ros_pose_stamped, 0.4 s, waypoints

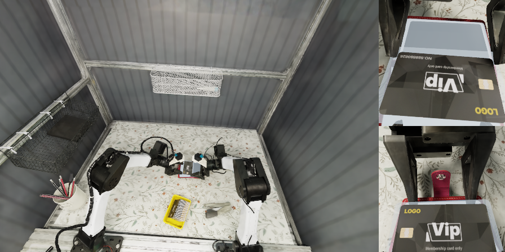R 375 -94 42, 6 88 -46, 100 -5 3, 84. L 378 -21 24, 2 -85 -53, -100 -2 1, 61. Camera -78 -69 843, 70 1 -71, 5 -100 3
right_pose: {position: {x: 0.3749, y: -0.0938, z: 0.0420}, orientation: {x: -0.614, y: -0.596, z: -0.385, w: 0.347}}
right_gripper: {position: 0.0845}
left_pose: {position: {x: 0.3783, y: -0.0214, z: 0.0243}, orientation: {x: 0.627, y: -0.609, z: 0.346, w: 0.341}}
left_gripper: {position: 0.0605}

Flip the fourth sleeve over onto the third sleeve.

right_pose: {position: {x: 0.3697, y: -0.0896, z: 0.0241}, orientation: {x: -0.614, y: -0.596, z: -0.371, w: 0.360}}
right_gripper: {position: 0.0819}
left_pose: {position: {x: 0.3723, y: -0.0332, z: 0.0378}, orientation: {x: 0.611, y: -0.612, z: 0.349, w: 0.360}}
left_gripper: {position: 0.0603}
